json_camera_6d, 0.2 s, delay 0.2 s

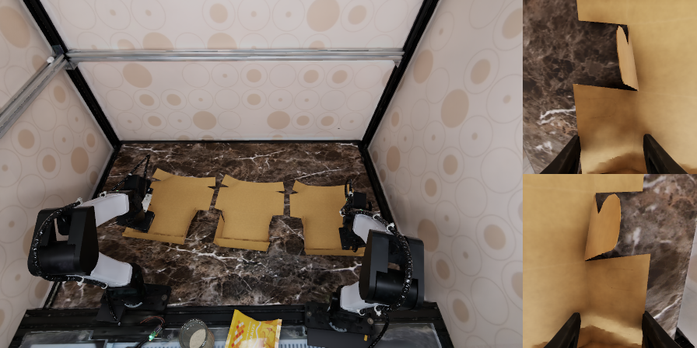R 334 237 918, 35 47 81, 93 -20 -30, 58. L -444 180 952, -31 43 85, 93 32 18, 58. Camera 887, 1 -62 -78
{"right": {"position": [0.334, 0.237, 0.918], "rotation": [-0.019, -0.859, 0.511, 0.935, -0.197, -0.295], "gripper": 0.058}, "left": {"position": [-0.444, 0.180, 0.952], "rotation": [0.193, -0.842, 0.503, 0.930, 0.321, 0.179], "gripper": 0.058}}

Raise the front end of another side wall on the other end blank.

{"right": {"position": [0.326, 0.231, 0.911], "rotation": [-0.023, -0.851, 0.524, 0.921, -0.222, -0.320], "gripper": 0.075}, "left": {"position": [-0.443, 0.175, 0.942], "rotation": [0.182, -0.827, 0.532, 0.905, 0.352, 0.239], "gripper": 0.074}}
